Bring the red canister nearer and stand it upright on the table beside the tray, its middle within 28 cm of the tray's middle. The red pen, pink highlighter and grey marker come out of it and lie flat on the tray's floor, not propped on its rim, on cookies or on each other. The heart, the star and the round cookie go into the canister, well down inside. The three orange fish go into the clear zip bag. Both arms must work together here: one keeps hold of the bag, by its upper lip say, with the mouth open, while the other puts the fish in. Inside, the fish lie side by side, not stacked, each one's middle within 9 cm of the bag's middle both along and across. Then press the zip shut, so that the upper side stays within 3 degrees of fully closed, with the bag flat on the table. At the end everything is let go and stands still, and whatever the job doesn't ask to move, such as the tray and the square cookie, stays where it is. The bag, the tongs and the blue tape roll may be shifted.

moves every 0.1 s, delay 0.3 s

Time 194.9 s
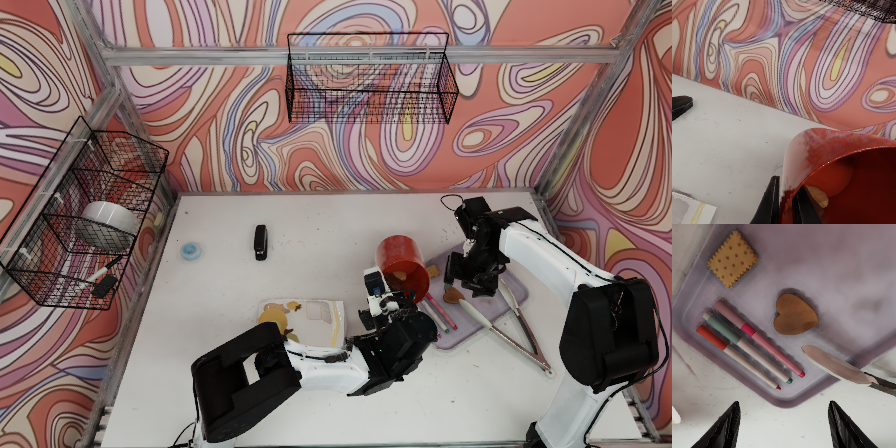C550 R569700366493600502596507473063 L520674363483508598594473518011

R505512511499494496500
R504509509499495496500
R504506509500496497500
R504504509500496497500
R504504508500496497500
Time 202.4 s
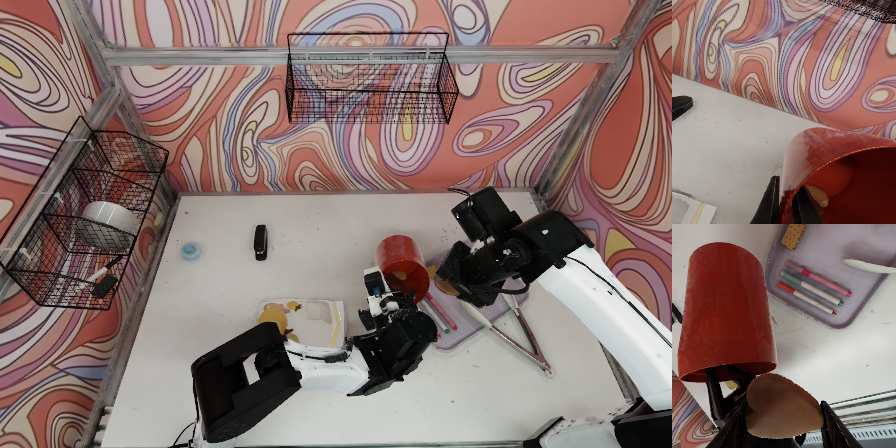C550 R548660346477594526575534443050 L520674363483508598594473518011

R483491507506503501490
R485492507506503501490
R487491507506503502490
R489490508507502502490
R489490508507502502490
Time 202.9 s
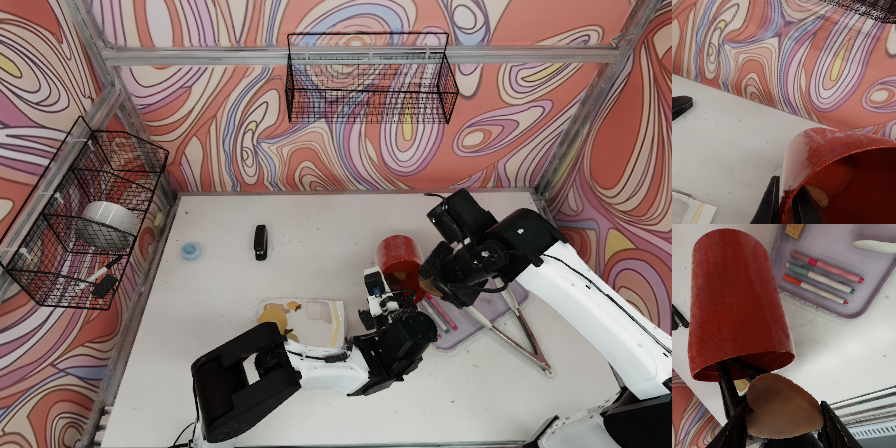C550 R542661346479594526572533439050 L520674363483508598594473518011

R488490507506501501490
R488490508506501501490
R491491507506501501490
R496492505506501501490
R498491505506501501490
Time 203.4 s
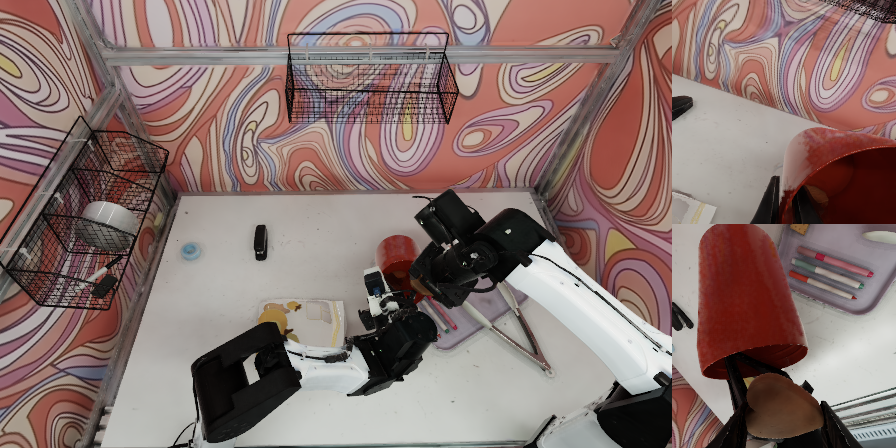C550 R538661347478594527571534438050 L520674363483508598594473518011

R498491505506500501490
R498491505506500501490
R498491505506500502490
R498492504505500502490
R499493502504500502490
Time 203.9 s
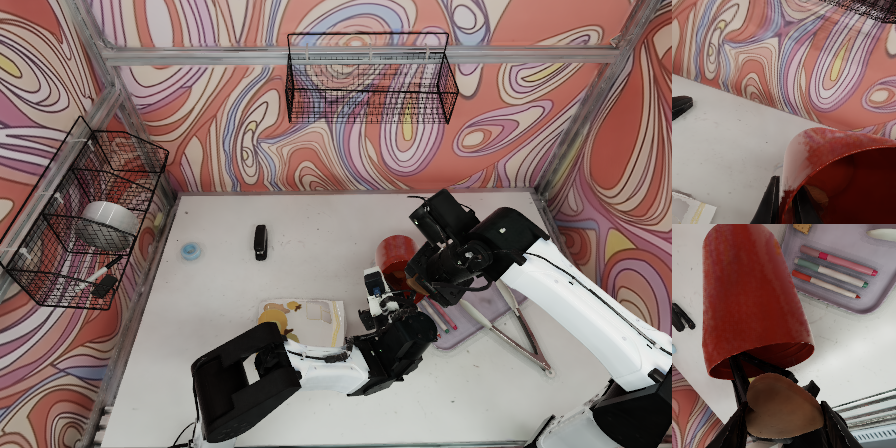C550 R537661348479594528571534438050 L520674363483508598594473518011

R500494500
R501495499
R501498499
hold
R500502500
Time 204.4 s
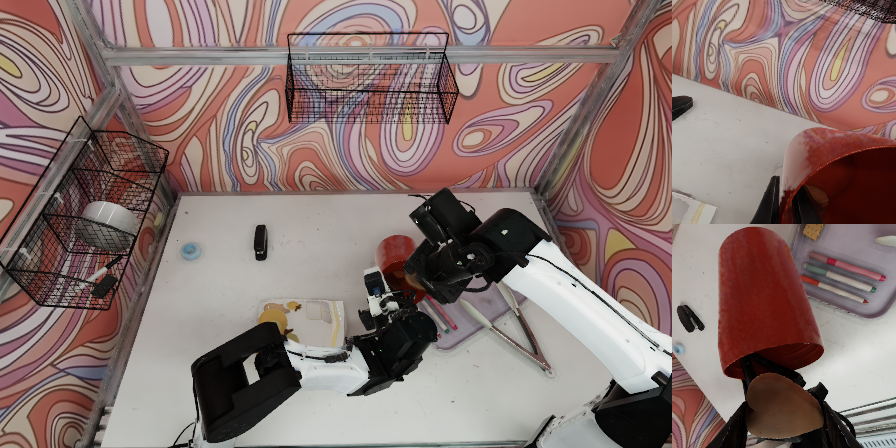C550 R537658349477592532570538440050 L520674363483508598594473518011

R500502500
R500502500
R500502500
R500502499
R500502500
R500502500
R500502500
R500502500
R500502500
hold
R500502499
R500502499
R500502499
R498512503
R496521506
R495519507
R492515509
R491512510
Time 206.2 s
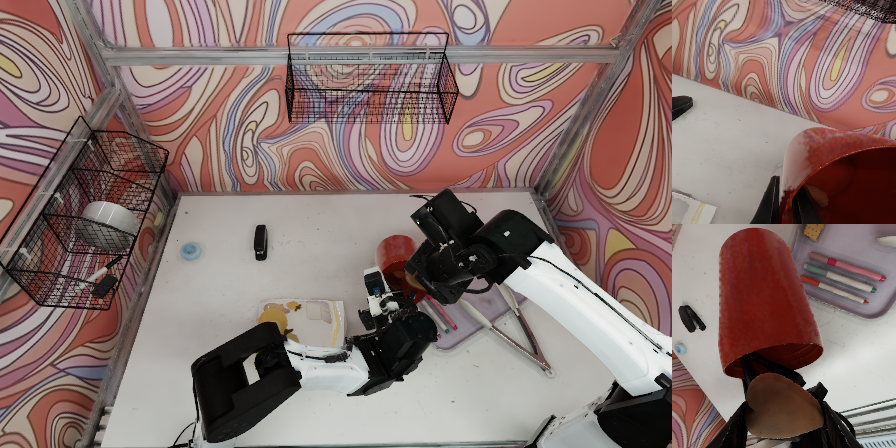C550 R537662349479593531570537439050 L520674363483508598594473518011

R492514509
R494511507
R494508507
R494507507
R495508507
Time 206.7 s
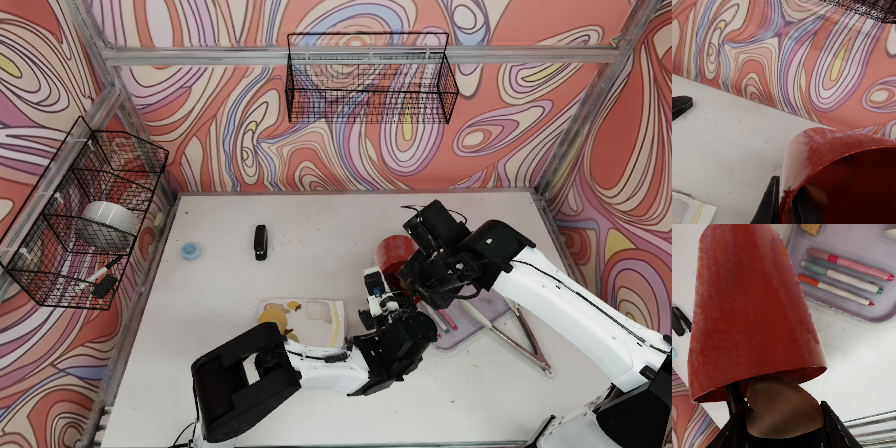C550 R535668350479593531570537439050 L520674363483508598594473518011

R495509506
R496509506
R496509506
R497506505
R498504504
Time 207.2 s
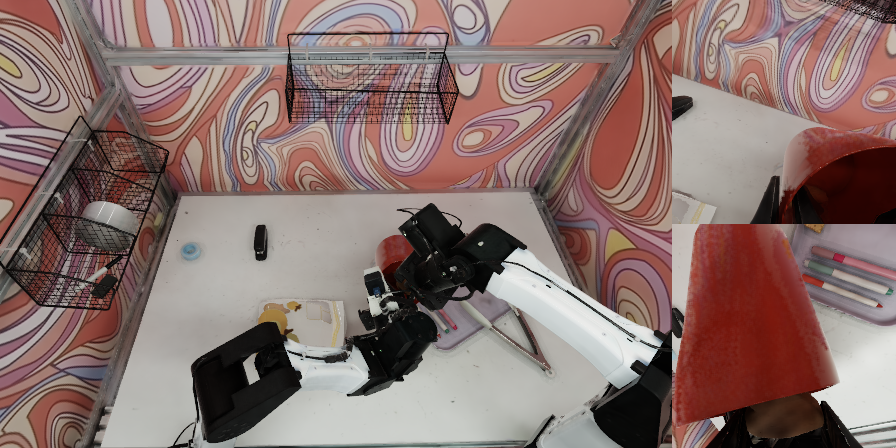C550 R534671352478592532570538439050 L520674363483508598594473518010

R498502503
R499502502
R499501502
R499501502
R500501502
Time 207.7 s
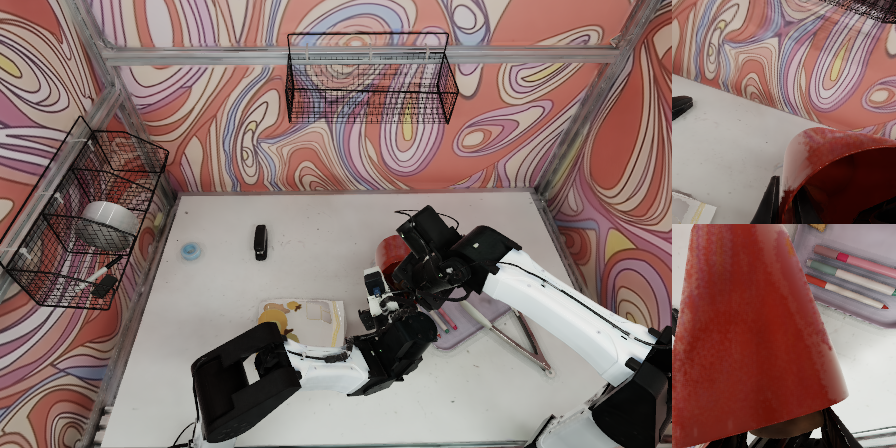C550 R533672353478592532570538440050 L520674363483508598594473518011

hold
hold
hold
hold
hold
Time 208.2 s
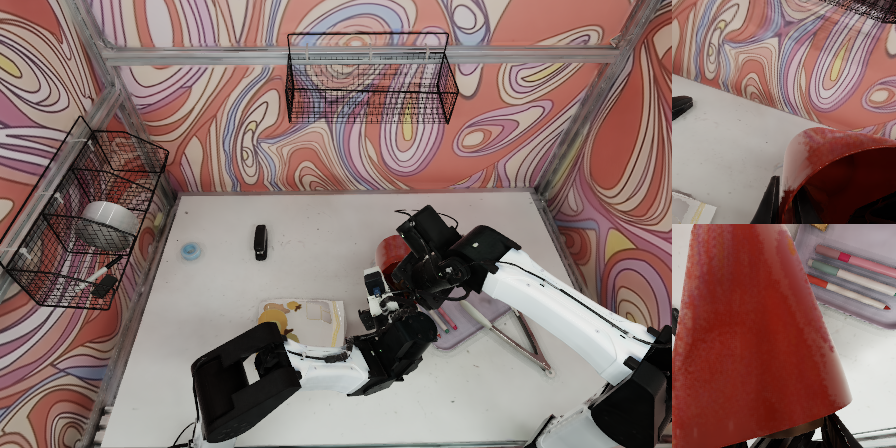C550 R533672353477592532570538440050 L520674363483508598594473518010

R500500500500500499514
R500500500500500499506
hold
hold
R500498500
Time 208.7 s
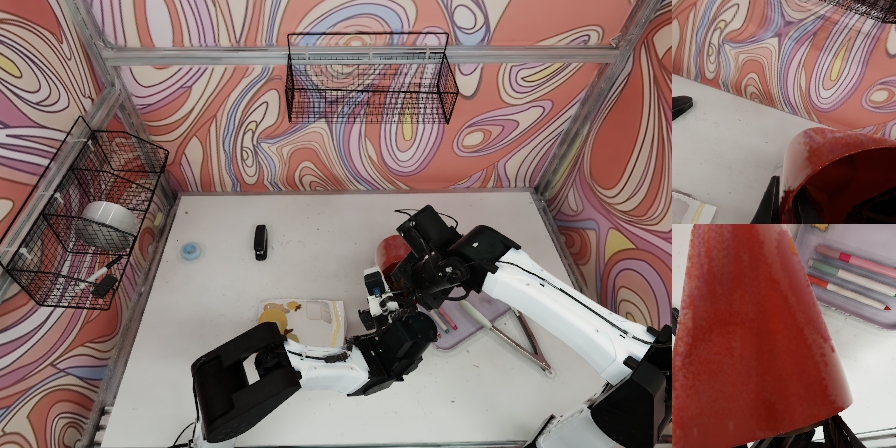C550 R533673353477592532570538440059 L520674363483508598594473518010

hold
hold
hold
hold
hold
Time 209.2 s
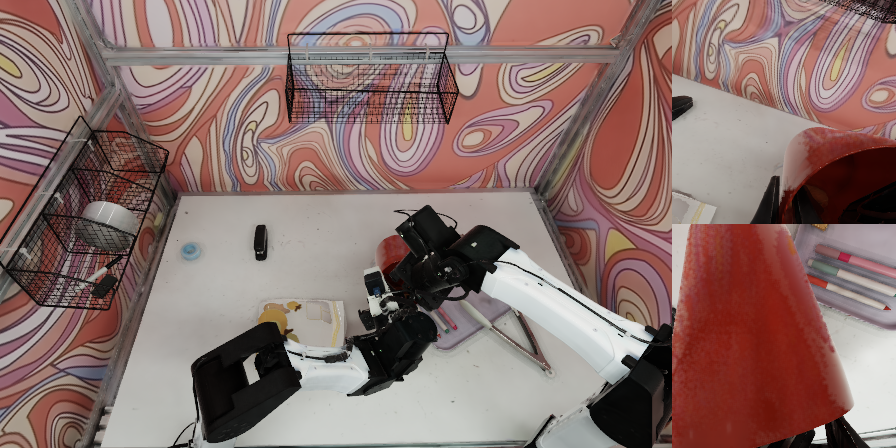C550 R533673353478592531570538440056 L520674363483508598594473518010

hold
R504485495
R507472490
R508470489
R519470486
R529473482
R529475482
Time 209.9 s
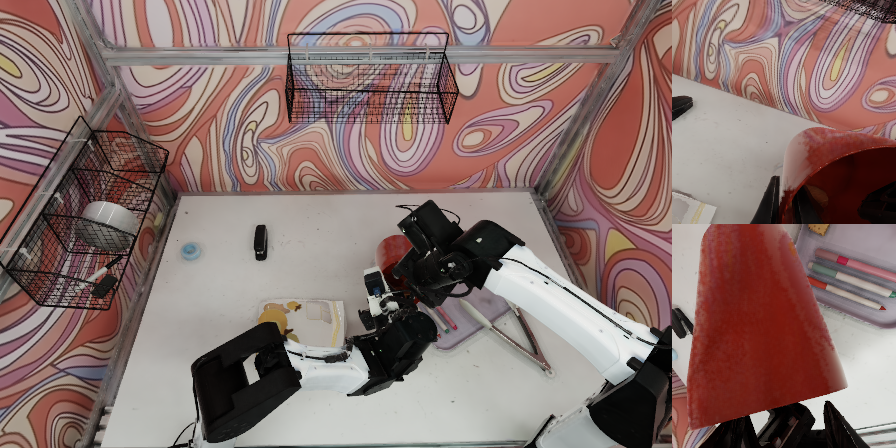C550 R534667353477592533570539440056 L520674363483508598594473518010

R536481486
R540490488
R546498489
R532502489497497500500
R529504493498496499500
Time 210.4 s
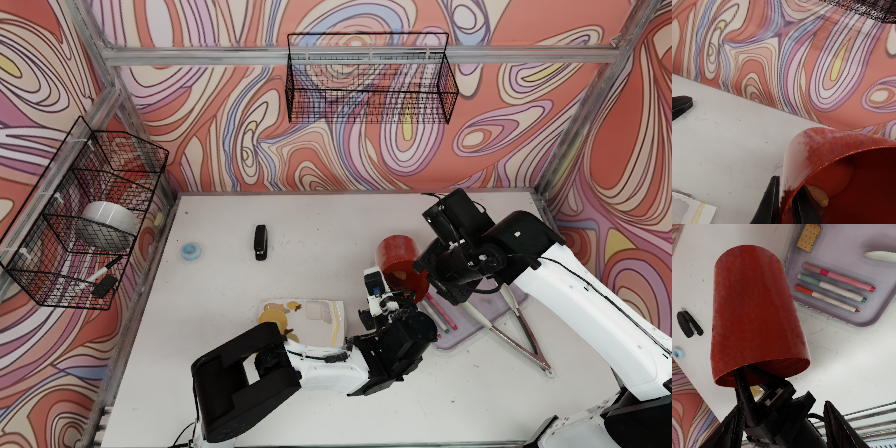C550 R545658350479592534569539439056 L520674363483508598594473518010

R531505498498495498500
R539506501498496496500
R541505506499495494500
R537506510499493492500
R536507514500493490500
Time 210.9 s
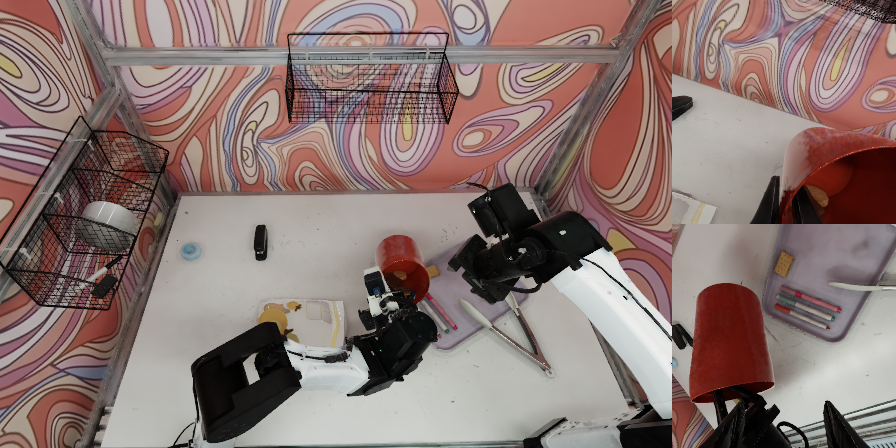C550 R561659351483593533570535437056 L520674363483508598594473518010

R523506511499493493500
R523504516500494491500 L503500497497503499491
R527502520502494490500 L505501493493506497491
R535503525502495487500 L508499490490509496491
R527503519502496490500 L507495492492507495491
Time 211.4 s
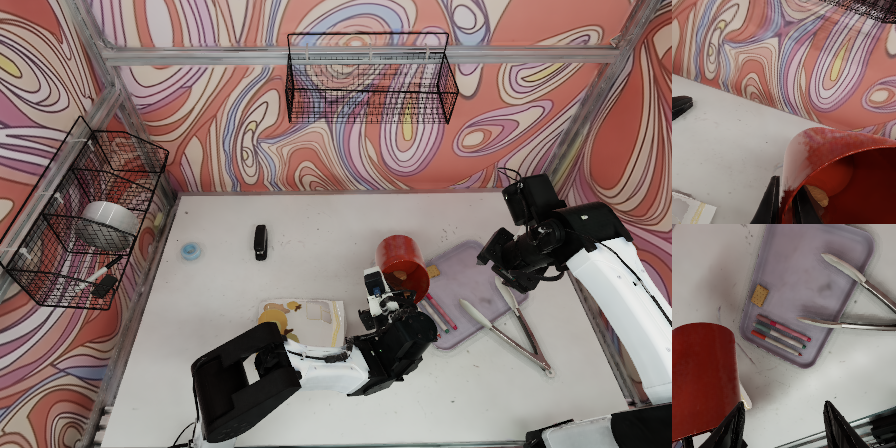C550 R574661356491595531576526440056 L520675363483508598595473518010

R526502522503496489500 L509495491492508494491
R529501525503496489500 L511499488490509495491
R536501531504496487500 L512500486488511495491
R528501524503497490500 L510497488491508495491
R527501524503496489500 L509496488491508494491
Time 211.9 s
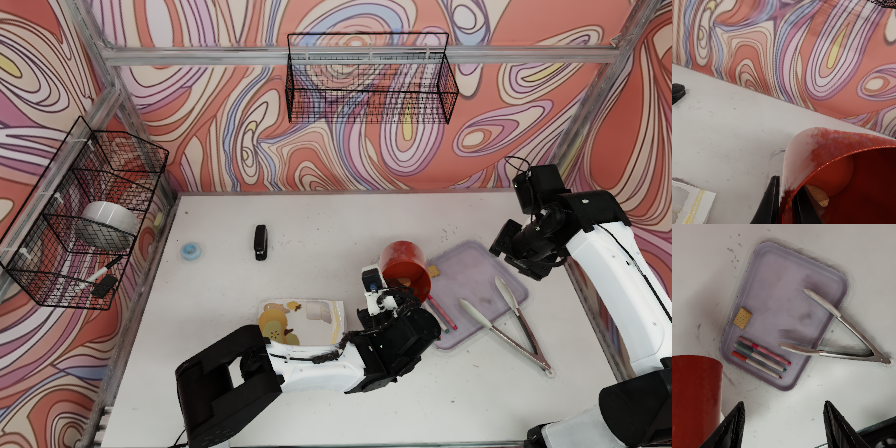C550 R585663363504595531581515444056 L522675361491519598595471514010

R529500526504496489500 L509498488489509495491
R536501531504497487500 L511498486488510495491
R529501524504498490500 L509495488491508495491
R516499516504498493500 L510496485488509495491
R506496509504498497500 L512497482484511495491
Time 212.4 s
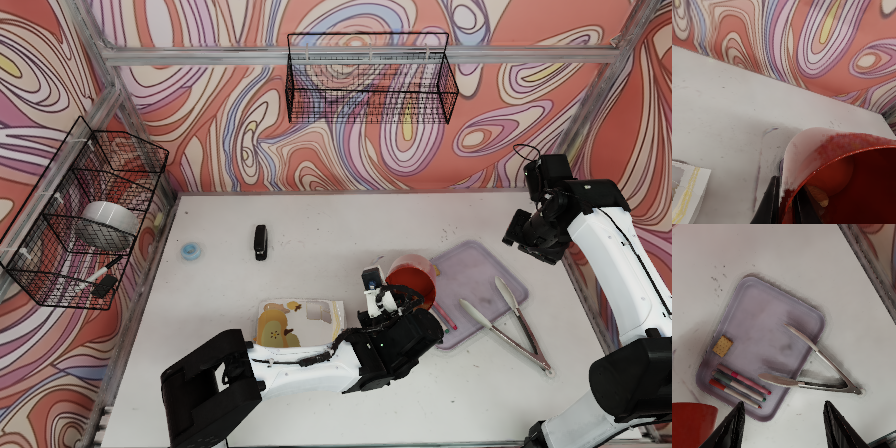C550 R598665373516594531584503446056 L524676357502531595595469508010

R503496506503499499500 L513497479481513495491
R502496505503499499500 L513497477479514495491
R502496505 L512499476478514497491
R501497504 L511502475477514499491
R501498502 L510502473476514501491
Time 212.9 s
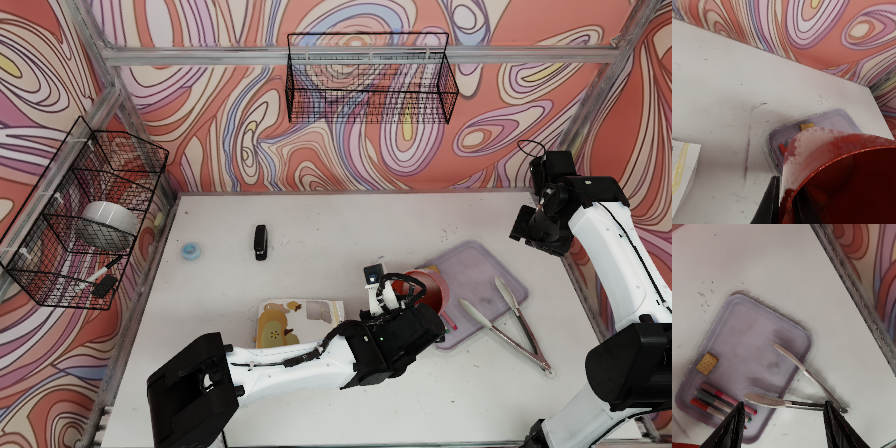C550 R601666376521592533586499448056 L528675352516547587593464502010

R501498501 L507502473476513503491
L504500474477512506491
L502502474478512509491
L501506473478512513491
L500513473478513516491
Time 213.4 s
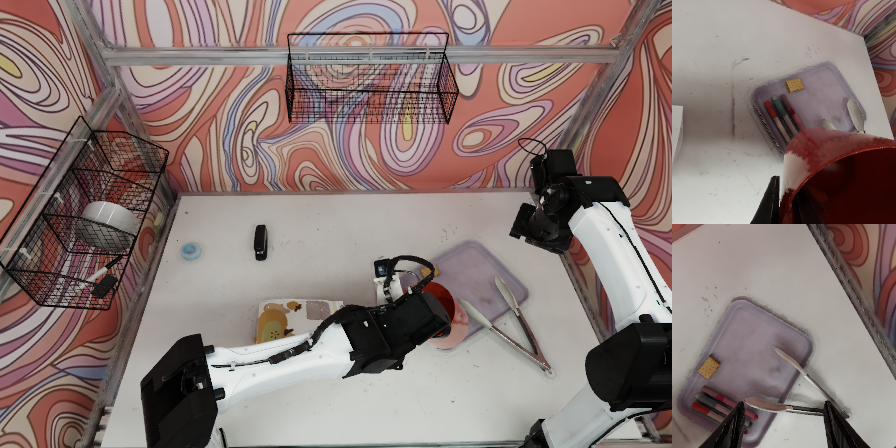C550 R602665377521591535586500448056 L533673344529567568593464496010

L497518474480512520491
L493519475482512522491
L491520479487511524491
L489520480491510525491
L488523484496508525491
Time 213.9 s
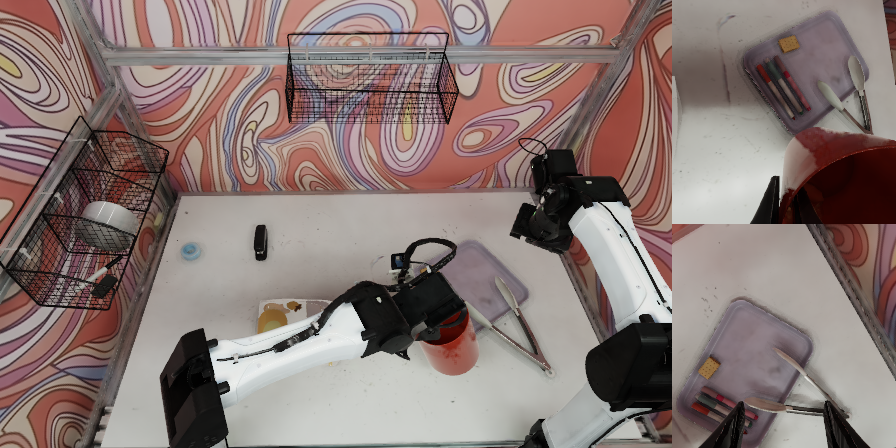C550 R602665377521591535586500448056 L537672337527583548596474490010

L488525486500507524491
L487526491504505520491
L488525497508503516491
L489525501510502512491
L491526502511501510491
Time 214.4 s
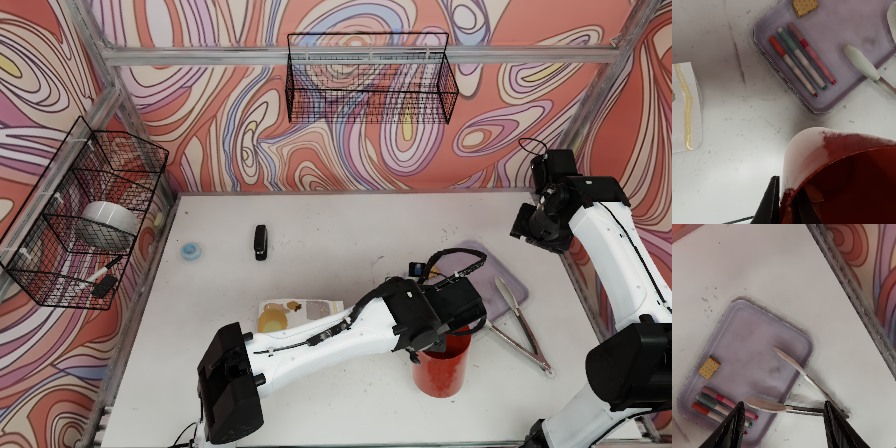C550 R602665377521591535586500448056 L536678332511590543598496483010

L494518502509501508491
L496513503507501505491
L497511503505500504491
L495515502504500505491
L494512500503500505491
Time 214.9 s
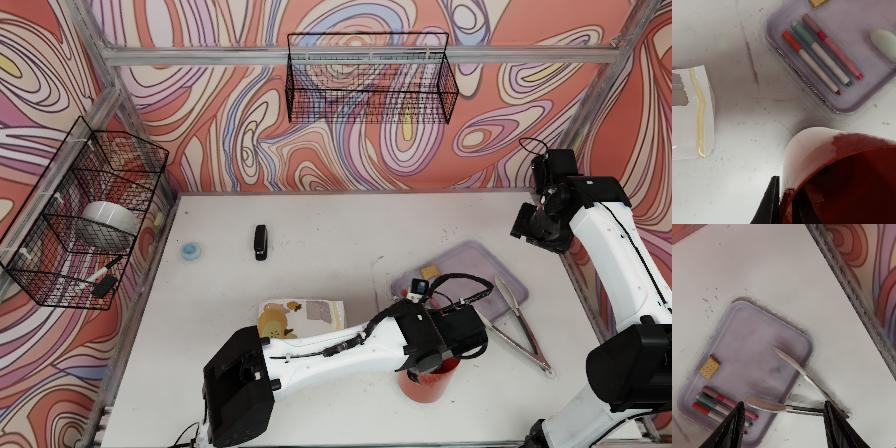C550 R602665377521591535586500448056 L534685332505586551598505482010

L494513500502501505491
L494514499502501505491
L494515498501501505491
L494513498501501505491
L494509499501501505491
